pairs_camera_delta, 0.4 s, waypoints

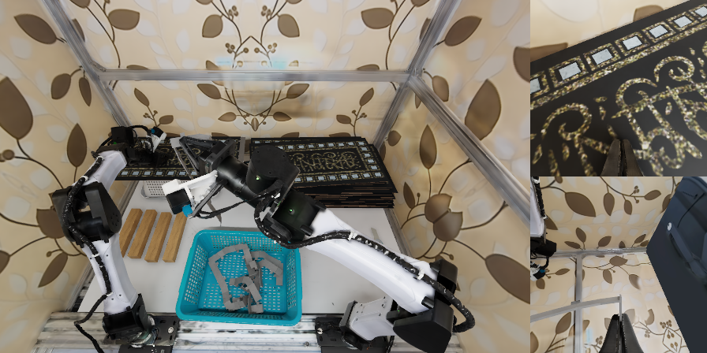R -149 -63 417, -82 -55 15, 19 -51 -84, 1. L -409 -82 903, 38 -7 92, 87 38 -33, 0. Camera 798, -1 -64 -77

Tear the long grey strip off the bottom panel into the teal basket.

R: position x=+40 y=+57 z=-15 rotation rx=-9.8 ry=+11.3 rz=-13.2 grip=-1 | L: position x=-5 y=+8 z=+8 rotation rx=-1.4 ry=-1.2 rz=-0.5
